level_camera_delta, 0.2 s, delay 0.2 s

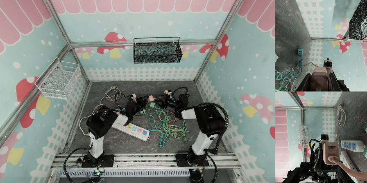R 136 693 500, -93 2 36, 1 100 -2, 59. L 67 717 522, 67 7 73, 3 -100 7, 26. Camera 879, -1 77 64, 100 1 0

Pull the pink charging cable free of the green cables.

R499513504496501499501 L500495500502500498474
